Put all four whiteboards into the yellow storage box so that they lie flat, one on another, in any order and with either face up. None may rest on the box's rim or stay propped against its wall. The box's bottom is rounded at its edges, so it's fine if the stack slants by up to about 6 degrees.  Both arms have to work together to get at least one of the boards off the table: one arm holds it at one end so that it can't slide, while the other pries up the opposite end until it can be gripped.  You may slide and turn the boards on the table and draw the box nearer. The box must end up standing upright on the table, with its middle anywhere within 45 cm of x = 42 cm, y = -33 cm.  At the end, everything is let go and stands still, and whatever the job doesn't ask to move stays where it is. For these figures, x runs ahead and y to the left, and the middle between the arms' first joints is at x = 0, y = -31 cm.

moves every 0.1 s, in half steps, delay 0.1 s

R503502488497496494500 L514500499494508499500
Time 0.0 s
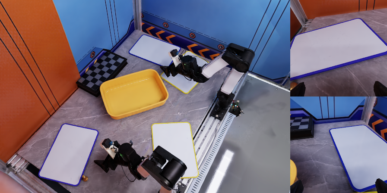C556 R526770499435530570573499568092 L443779360411534531539519590093

R506504476493490487500 L528500498486514499500
R514506453488484479500 L550496504476526498486
R522508432485478471500 L563490516468536497486
R532520416481474464500 L574490531464540495478
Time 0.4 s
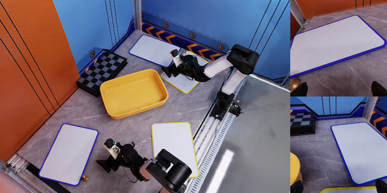C556 R528769496434535567571497571092 L447778359413536534544524586083

R540532409478474458500 L579500537459542492486
R536538429481480464500 L562516526463532491493
R541540427481482462500 L558514523463530491486
R543534425481482464500 L560502525465528491486
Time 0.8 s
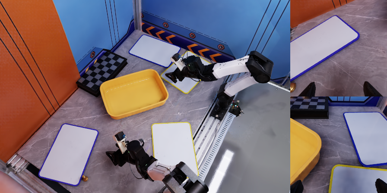C556 R532770484433549556561494579092 L458776364421543544560536572063

R538522429485482469500 L557486531472528496492
R539514427484482473500 L562478526472528498485
R541514423485484471500 L569484516468526495486
R539514425484486473500 L569488510470524495492
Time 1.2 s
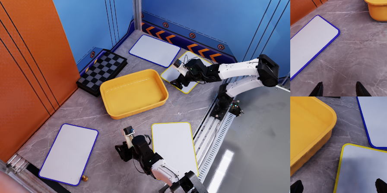C556 R538774473435561545552491585092 L468775369430552550571542556042

R539512427484488473500 L572484498470522497486
R538512433484490473500 L576488485470520497486
R538510431486490473500 L584488479468522499492
R530502456492496481500 L556488481476514500500
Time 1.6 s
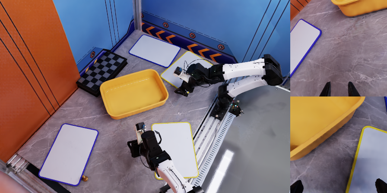C556 R542777459439573532540493591092 L481772370439559553580547539025

R526502460492498481500 L553492473478510500488
R522500458492498481500 L557494465478510500488
R519498443490494479500 L576488463478514500493
R516496457493498483500 L555482469484508501500
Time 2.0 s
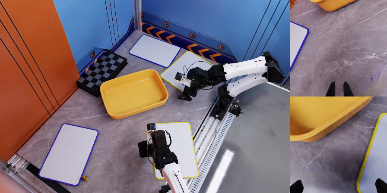C556 R545778450445580524533494594092 L492772368446566553583550523014

R516502459494498481500 L550486460484504501493
R512504457494498479500 L552492452482502500493
R507502446492494479500 L569490448482506500500
R504496460493496485500 L548486456486502501500
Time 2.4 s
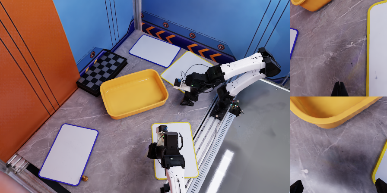C556 R546780442452586518527495596092 L504772364452570553586551510003

R502498458491496485500 L541490449486498501496
R500500452490494481500 L539492443486498503500
R495500439488490479500 L558492439486504503500
R496498451489494483500 L537488449490498503500
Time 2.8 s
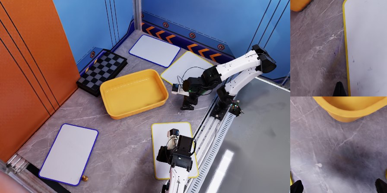C556 R545781434459590512521496598092 L515771359458575551587550498000

R498498454487494483500 L531492447490494503500
R496500451488492481500 L531496445488492505500
R493502441488488477500 L549496442488500505500
R496500451490490481500 L530492454492496503500
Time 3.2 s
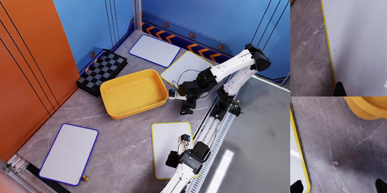C556 R544782427467594505516500599092 L526772352463579549586549487000

R498500454490490481500 L524494452492494503500
R498500454488490479500 L531498449490496501500
R495502447488488477500 L549502442486506501500
R498500458490490481500 L534500453488500501500
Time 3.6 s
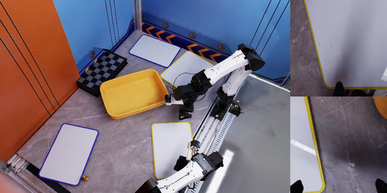C556 R541783420475597499510504599092 L535774345466581547585548479000

R502500456490488479500 L530510452486500501500
R506500458490486477500 L530514454484504501500
R504500456490484477500 L536516453482510500500
R508500461490484479500 L534514461484508501500
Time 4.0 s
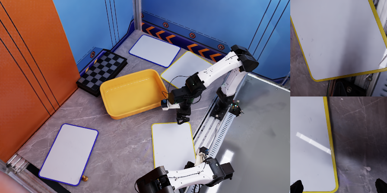C556 R539784413483598493506508599092 L543777339468585542583546470000

R511500467492486479500 L527516472486508499500
R515500471494486479500 L520518482486508499500
R514500473494488481500 L513518485488508499500
R516498477495488484500 L505518488488510503500
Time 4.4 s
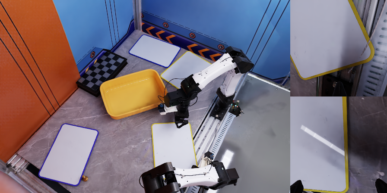C556 R538784408490599488502513599092 L548781335472588538583542463000

R518498481495490486500 L497518488490510505500
R516496483495490486500 L493518489489510507500
R515498485497490486500 L493518489491510509500
R513498485497490486500 L493518489491510509500
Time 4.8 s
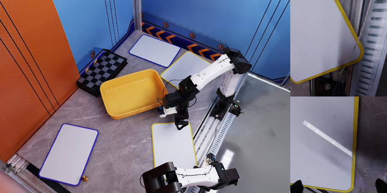C556 R538785406494599485499515599092 L550783333476591535582538458000

R515498487497492486500 L491514491493510509500
R515498489499494488500 L489508493493508507500
R515496493499494490500 L486502495495506508500
R514496495501496492500 L484500495497504508500
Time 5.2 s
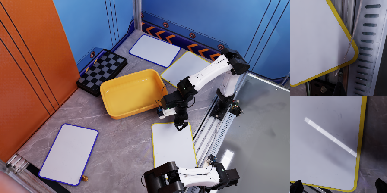C556 R538785404497599483497517599092 L551785333477592533581537454000

R514496495501496492500 L482500494497502510500
R512496495501496492500 L482500496499502510500
R510498497501496494500 L482500496499502508500
R508500499 L482500496499500508500
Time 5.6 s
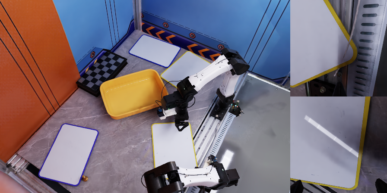C556 R539785404499599483496517598092 L551786333477592532580537453000

R508500501 L486498497499500508500
L492496499
L498498500
hold
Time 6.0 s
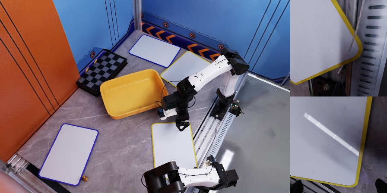C556 R540785404501599483496517599092 L549786332474591532579539452000

L504498502
L504498502
L504496502
L504498502
L504498502
L504498502
L504498502
L504498502
L504498502
L504498502
L502498502
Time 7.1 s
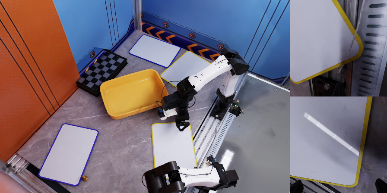C556 R540785404501599483496517599092 L549786332473591532578540452000

hold
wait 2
R496518498 L504514502
R495536493 L506530503
R496546496 L506538503
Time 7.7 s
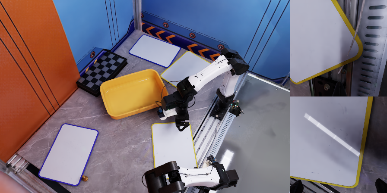C556 R539785403500599483495517598092 L550786332473591532578540452000

R502554498 L502544502
R504548500 L498540502
R504542500502502496500 L498536502
R506538503 L496532502
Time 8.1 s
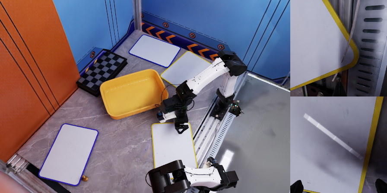C556 R539791403500599483494517598092 L550791332473591532578540452000

R506538505503502494500 L496530502
R509532507505504494500 L494528499
R509528507505504494500 L492526497498502502500
R512522505503504494500 L492524495
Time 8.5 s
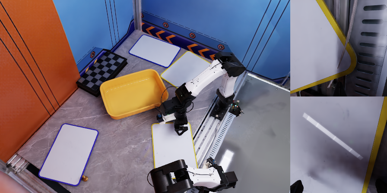C556 R539794402501599483494517598092 L551794333474591532579539453000

R512522503503502492500 L491520493494502501500
R514520497501502492500 L491518493494502501500
R515520491499502492500 L491518491494502501500
R514518481499502492500 L491518491494500501500
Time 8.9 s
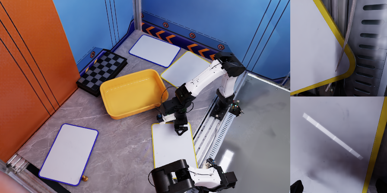C556 R539794402501599483494517598092 L551795333474591532579539453000

R514518475497500492500 L493518491494500499500
R513516469495502492500 L493520489492500499500
R511514465493502491500 L493522487492500499500
R509516467493502491500 L493522487492500499500
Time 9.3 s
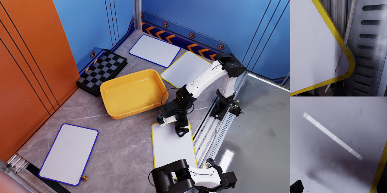C556 R540794400501599484493516598092 L551795333474591532579539453000

R509514463491502491500 L493522487492500499500
R513518471493500491500 L493522487492500499500
R514520477495500492500 L493522487492500499500
R516522483495500490500 L493522487492500499500
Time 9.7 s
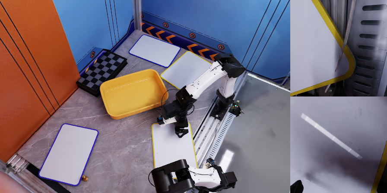C556 R539795400501599486495514599092 L551795333474591532579539453000

R517524489497502490500 L493522487492500499500
R516518479493500489500 L493522487492500499500
R513514471489500491500 L493522487492500499500
R511512465485498491500 L493522487492500499500
R510508461483498492500 L493522487492500499500
R510508461483498492500 L493522487492500499500
R508506455481498492500 L493522487492500499500
R506502450478496494500 L493522487492500499500
R505500446476496494500 L493522487492500499500
R505498444476496496500 L493522487492500499500
R505498444474496496500 L493522487492500499500
R505498444474496496500 L493522487492500499500
R505498444474496496500 L493522487492500499500
R505498444474496496500 L493522487492500499500
R505498444474496496500 L493522487492500499500
R505498444474496496500 L493522487492500499500
R505498444474496496500 L493522487492500499500
R503498444474496496500 L493522487492500499500
R505498444474496496500 L493522487492500499500
R499482446472494498500 L493524489492500499500
R493468447470494501500 L493526489492500497500
R495452445466492501500 L493526489492500497500
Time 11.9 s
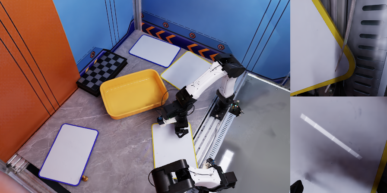C556 R540795400501599486495514599092 L551795333474591532579539453000

R493438445464492501500 L493526489492500497500
R489418443455492504500 L493526489492500499500
R487404441449490506500 L493526489492500499500
R489396443441490507500 L491526489492500499500
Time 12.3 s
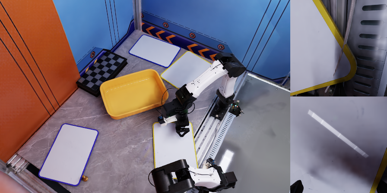C556 R541792400505599484496516599092 L551795333474591532579539453000

R491394443435488506500 L491526489492500499500
R495396445433488506500 L491526489492500499500
R497396447433488504500 L491526489492500499500
R496404453435488504488 L491526489492500499500
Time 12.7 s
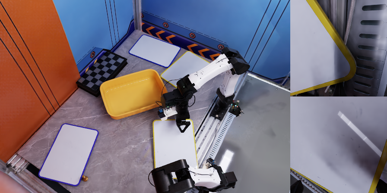C556 R541781399504594466496534594092 L551795333474591532579539453000

R495408461437488504488 L491526489492500499500
R495420463441490507483 L491526489492500499500
R495426465443490507489 L491526489492500499500
R497436468449492508485 L491526489492500499500
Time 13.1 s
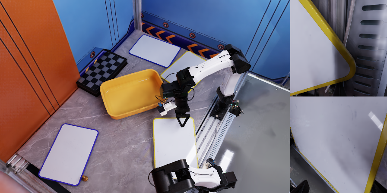C556 R540773399505586449497551586074 L551795333474591532579539453000

R496446474455494506490 L491526489492500499500
R496454478461496505485 L491526489492500499500
R495462484465498505490 L491526489492500499500
R495470484468498503485 L491526489492500499500
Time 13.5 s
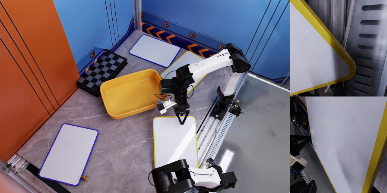C556 R539769397505577436496564577055 L551795333474591532579539453000

R496476482468500503490 L491526489492500499500
R498478472462500501482 L491524489492500499500
R501480466456500496487 L491522489492500499500
R505474464452500494477 L495518490494498499500
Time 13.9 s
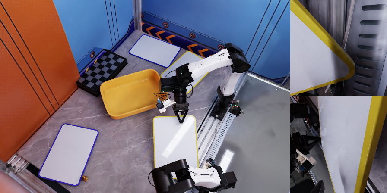C556 R539767395504569428495572569035 L551795333474591532579539452000

R505468466451500492484 L499514492
R504480478461502490484 L501512494
R503494490475502492492 L501510494496498498500
R502504498485502493500 L500508496
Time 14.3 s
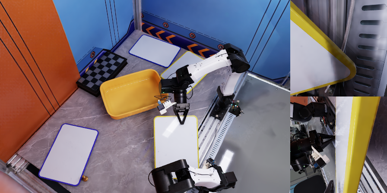C556 R540764391505556417496583556009 L551795333474591532579539452000

R504506500489502493500 L500508496
R504504500490502495493 L500506498498498500500
R504502498490500495493 L500504500
R502502498492500497494
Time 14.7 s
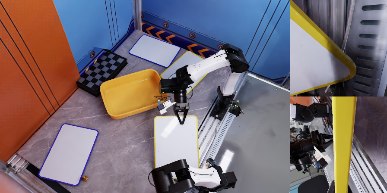C556 R540764391505553415498585553006 L551795333474591532579539453000

R502504500494500497494
R502504500494500497494 L500504498
L500504498
L500504498
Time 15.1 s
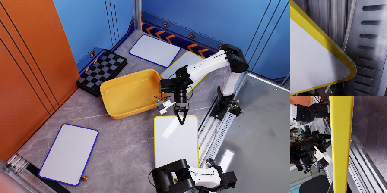C556 R540765391505552415499585552006 L551795333474591532579539453000

hold
L500504498
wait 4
R500480502 L501484492
R499462506 L501464488500500500500
R497428514 L502428480
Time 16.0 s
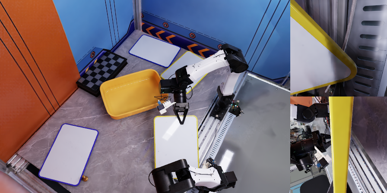C556 R540765391506551414499586551006 L551794333474591532579539453000

R495396516 L498398474
R492380517498504504494 L488404477
R503384514 L474426482497500508500
R504382524496516498494 L463436487497498514500
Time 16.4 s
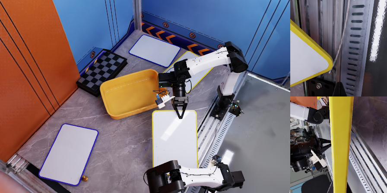C556 R537754393504551414498586551006 L556781331479592534581535454000

R499372538494526499494 L467432487495500512500
R489378553494538503494 L479444490495502508500
R483390561492544503494 L479466490497502506500
R488420543492536501494 L477488490495502508500
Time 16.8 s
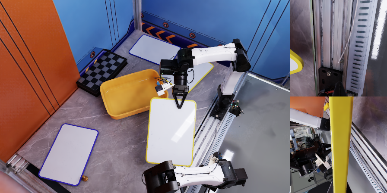C556 R534739400492551414504586551006 L554772331477591534581537455000

R482438549492536499494 L481496490497502508500
R473444556492538503494 L487496491
R473446552493534507494 L489496491
R466450561493536511494 L491496493
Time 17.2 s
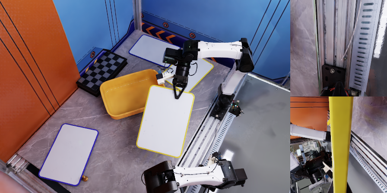C556 R531734410477549416517587546006 L552772331475591533580539454000

R464456565493538513494 L494498495
R467464559493534511494 L496498498
R466472567495536512494
R462478569495536512494
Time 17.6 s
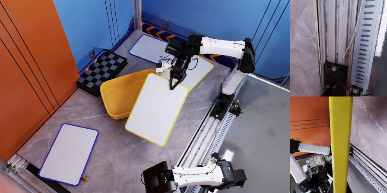C556 R526732420461547421524588540006 L551771330474591533579540454000

R464480565497534514494
R462484569497538516494
R460486571499540516494
R462484565501536516494
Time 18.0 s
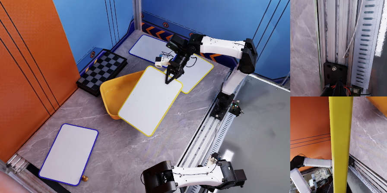C556 R521735431447545428532589532006 L551771330474591533579540453000

R456488570502540518494
R453492572506544519494
R460492565509540517494
R460488563511542517494
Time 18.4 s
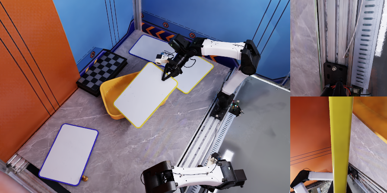C556 R517740439436542436537590522006 L551771330474591533579540453000

R461482559510540519494
R465484555510540519494
R467478551512536519494
R468472545512536521494
